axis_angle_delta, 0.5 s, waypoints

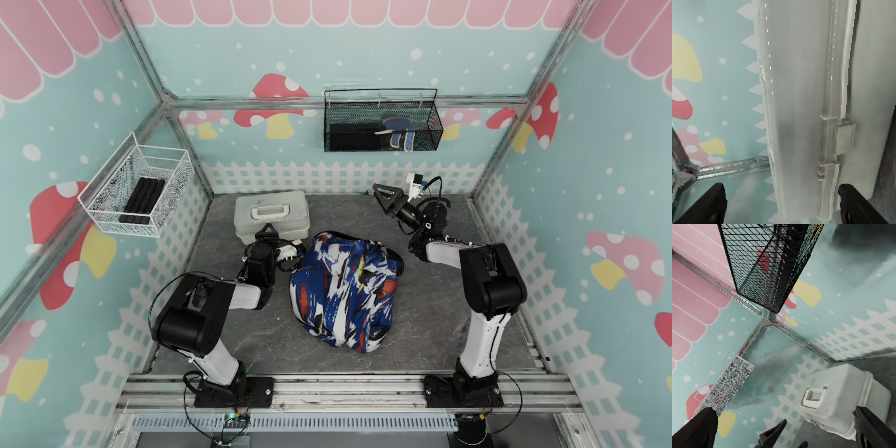R 497 -91 276, 60 77 21, 52 -17 -84, 84. L 430 254 134, 97 10 -22, -22 2 -98, 72. Camera -111 43 881, 62 -1 -78, 0 -100 1

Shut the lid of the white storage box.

right position: 0.0 0.0 0.0; rotation: 0.02 -0.96 -0.29 0.1; gripper: 8.4
left position: -0.7 0.0 1.0; rotation: -0.62 -0.63 0.47 2.4; gripper: 7.3
